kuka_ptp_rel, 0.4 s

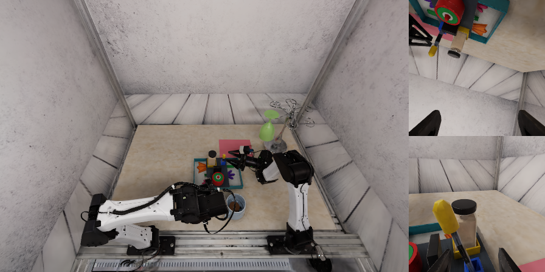R joints 12 128 48 83 -61 1, 400 -66 112, 29 96 3, 96 -29 5, 52. L joints -81 72 68 -72 -53 87, 173 103 246, 82 0 -58, -20 94 -28, 80. Camera -144 76 886, 67 0 -74, 0 -100 0

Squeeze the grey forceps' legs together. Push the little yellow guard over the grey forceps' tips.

R: PTP_REL {A1 -1.31, A2 -10.07, A3 -3.06, A4 -6.90, A5 2.02, A6 -1.26}
R: GRIP(74.0)
